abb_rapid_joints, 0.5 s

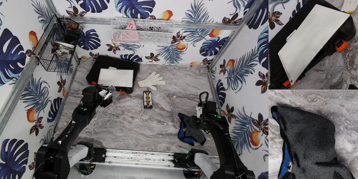R joints -7 60 41 -55 0 0, 204 -331 100, 26 -4 -96, -13 -99 1, 51. L joints -9 63 36 -4 7 44, 348 231 182, 82 -24 -51, -53 -64 -55, 90. Camera -90 38 944, 52 2 -85, 6 -100 1
T_ROB_R: MoveAbsJ [-6.8,60.0,41.4,-55.4,0.5,-0.2], vmax, fine, tool0;
T_ROB_R: g_MoveTo 51.1;
T_ROB_L: MoveAbsJ [-9.4,63.5,36.4,-3.7,6.9,43.5], vmax, fine, tool0;
T_ROB_L: g_MoveTo 89.8;

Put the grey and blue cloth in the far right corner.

T_ROB_R: MoveAbsJ [-7.1,64.5,37.2,-44.6,0.3,-0.5], vmax, fine, tool0;
T_ROB_R: g_MoveTo 52.4;
